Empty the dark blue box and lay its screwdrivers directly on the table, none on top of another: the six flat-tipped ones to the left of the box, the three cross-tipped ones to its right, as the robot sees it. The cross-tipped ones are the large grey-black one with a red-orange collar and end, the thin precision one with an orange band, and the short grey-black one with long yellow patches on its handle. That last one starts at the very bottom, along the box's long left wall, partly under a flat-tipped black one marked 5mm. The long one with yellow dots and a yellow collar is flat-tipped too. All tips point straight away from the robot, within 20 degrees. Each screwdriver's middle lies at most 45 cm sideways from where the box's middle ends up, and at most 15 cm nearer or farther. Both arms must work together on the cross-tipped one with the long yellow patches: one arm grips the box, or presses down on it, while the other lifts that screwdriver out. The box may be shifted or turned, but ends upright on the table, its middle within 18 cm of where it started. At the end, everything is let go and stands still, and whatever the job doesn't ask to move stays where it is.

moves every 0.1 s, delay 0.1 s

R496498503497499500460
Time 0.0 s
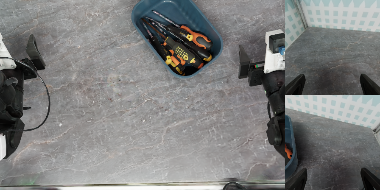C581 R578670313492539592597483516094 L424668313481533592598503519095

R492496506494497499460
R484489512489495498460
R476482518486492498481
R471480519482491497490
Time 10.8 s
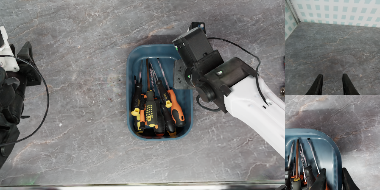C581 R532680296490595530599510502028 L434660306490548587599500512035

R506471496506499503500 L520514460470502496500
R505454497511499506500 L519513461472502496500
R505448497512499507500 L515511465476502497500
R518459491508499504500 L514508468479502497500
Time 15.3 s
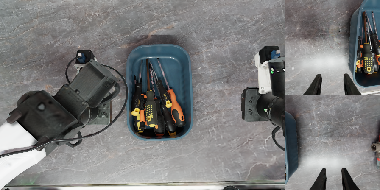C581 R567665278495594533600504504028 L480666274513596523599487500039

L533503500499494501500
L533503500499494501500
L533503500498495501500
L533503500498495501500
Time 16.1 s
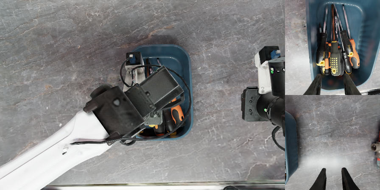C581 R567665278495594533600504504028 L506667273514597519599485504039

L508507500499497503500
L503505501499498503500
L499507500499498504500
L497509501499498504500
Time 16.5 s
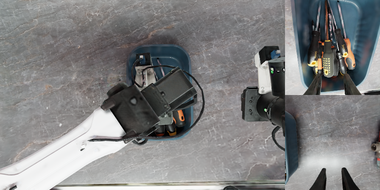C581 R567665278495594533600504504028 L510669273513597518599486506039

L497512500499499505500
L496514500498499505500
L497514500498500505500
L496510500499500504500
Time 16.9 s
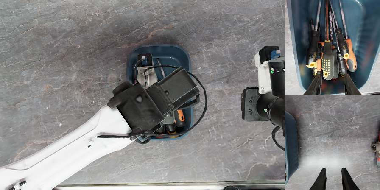C581 R567665279494594533600504504028 L510671272511598516599488507039

L496506500500500503500
L496503500
L496503500
L496503500
L496503501
L496503501
L496503501
L496503501
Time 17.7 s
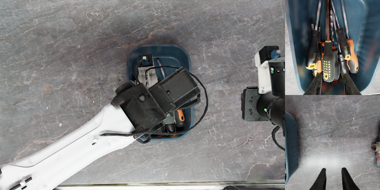C581 R567665279494594533600504504028 L510672272510598516599489507039

L497503500
L497503500
L498502500
L498502499
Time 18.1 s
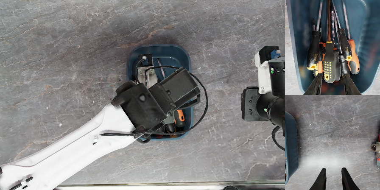C581 R567665279494594533600504504028 L510673273508598516599490507039

L499502499
L499502499
hold
hold
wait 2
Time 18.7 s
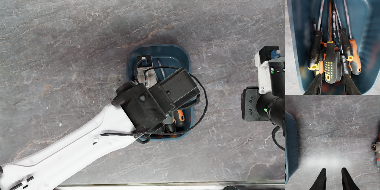C581 R567665279494594533600504504028 L509673272508598516599491507039

hold
L500508500499500502500
L500516501497500504500
L500515501497500504500
L501514502497500504500
L503508503
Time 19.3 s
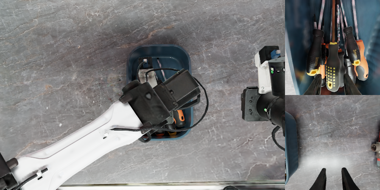C581 R567665279494594533600504504028 L509679272503599513600496507039

L504504504499500500500
L504504505500501500500
L504504505499501500500
L505503505500501500500
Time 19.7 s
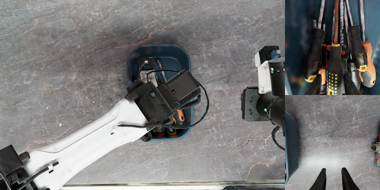C581 R567665279494594533600504504028 L508683272500599511600499507039

L505503505500500500500
L504504504499500501500
L503505504
L503502503
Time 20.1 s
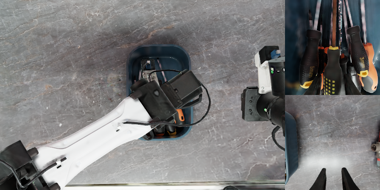C581 R567665279494594533600504504028 L509685272499600510600500507039

L502499502
L502499502
L501499503
L501499502
L501499502
L502499502
L502499502
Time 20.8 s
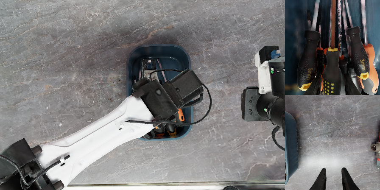C581 R567665279494594533600504504028 L509685272498600510600501507039

L501499502
hold
hold
L501499501500500499461
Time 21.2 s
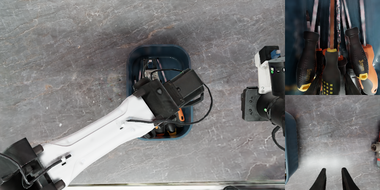C581 R567665279494594533600504504028 L510685273498600510600501507039

L500499501500500499461
L501499500500500500474
L501499500500500500474
L501499500500500500474
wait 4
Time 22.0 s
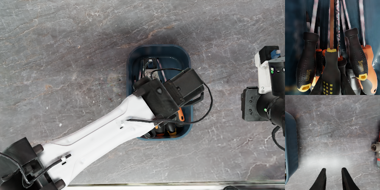C581 R567665279494594533600504504028 L510685273498600510600501506027

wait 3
L500491499501500497490
L500481498503500495490
L501464498506500491490
L501448497508500488490
L495436498512500485490
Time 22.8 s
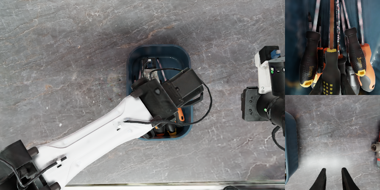C581 R567665279494594533600504504028 L510682273501599511600499506027

L487434499514500485490
L471455498513500491490
L462474500513500497490
L456489504513500501490
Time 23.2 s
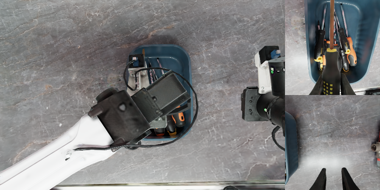C581 R567665279494594533600504504028 L505664271513597522599485505027

L467495507511500501490
L469493508512500501490
L468492509513501500490
L459493508514500501490
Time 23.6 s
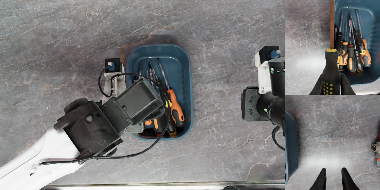C581 R567665279494594533600504504028 L491665270509595528599489504027

L467492508512500501490
L468491509513500501490
L466493509513501501490
L456496507514501502490
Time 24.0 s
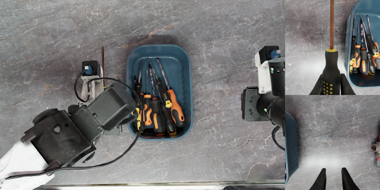C581 R567665279494594533600504504028 L480664270507593535600491504027

L466494507512501502490
L469492508513501502490
L467494509513501502490
L457497507514501503490
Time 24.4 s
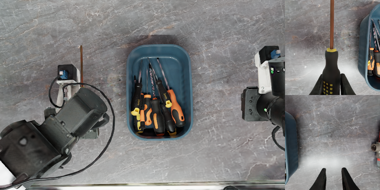C581 R567665279494594533600504504028 L469664270505591541600493504027

L466495507513501502490
L468494508513502503490
L468495509513502503490
L459497508514501504490
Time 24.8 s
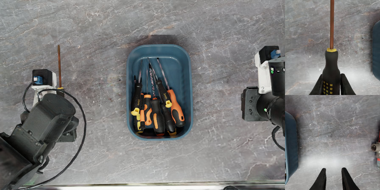C581 R567665279494594533600504504028 L457664270502588548600496504027

L469495507513502503490
L470494508513503503490
L468495509513503503490
L461497508513503504490
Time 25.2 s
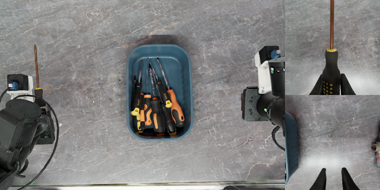C581 R567665279494594533600504504028 L444664270497584555600500505027

L474496507512504502490
L477498508510507502490
L476503509508507502490
L467506509508506502490
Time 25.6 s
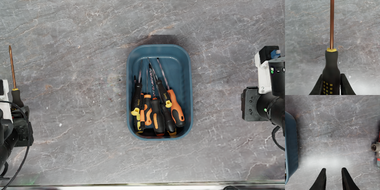C581 R567665279494594533600504504028 L431665270493580560600503508027

L480504509507507502490
L493512510501509500490
L501522512494510498490
L501522511494508497490
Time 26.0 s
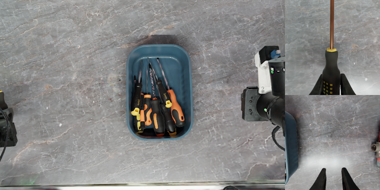C581 R567665279494594533600504504028 L422670269491582557600505508027

L501524509492505497490
L504520510493504497490
L504517511495503497490
L503513512496502498490
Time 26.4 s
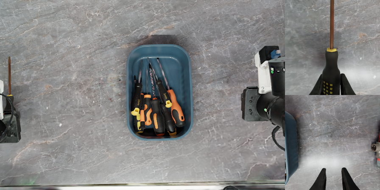C581 R567665279494594533600504504028 L422682268496592538600503504027

L503507514499502498490
L502503517501502498490
L502502516502502498490
L502502514502502498490
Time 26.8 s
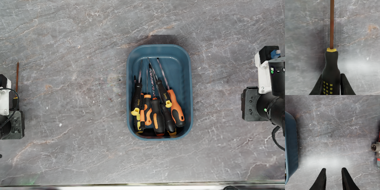C581 R567665279494594533600504504028 L422688267497596527600502503027

L502499513504501499490
L502499513504501499490
L502500512503501499490
L502502512502501498490
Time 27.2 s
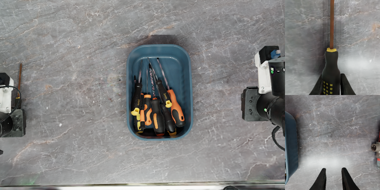C581 R567665279494594533600504504028 L422690268498597524600501503027

L502501512502501498490
L502498511504501499490
L502497510504501499490
L502497508504501499490
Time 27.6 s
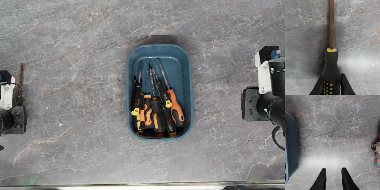C581 R567665279494594533600504504028 L422691269498598521600501503027

L502497508504501499490
L502497507504501499490
L502497507504501499490
L502497506504501499490
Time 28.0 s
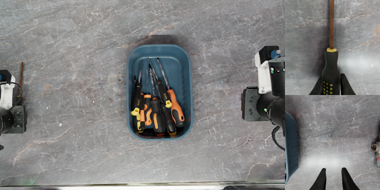C581 R567665279494594533600504504028 L422691269499598522600501503027

L502498504503501499490
L501498502
hold
hold
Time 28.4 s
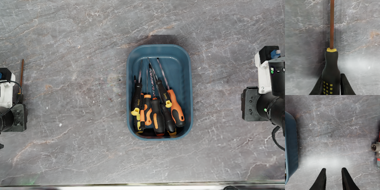C581 R567665279494594533600505504028 L423690271500597525600500502027

hold
L500501498
L500502498
L500502498
L500501498
L500501498
L500501498
L500501498499499500514
L500501498499499500512
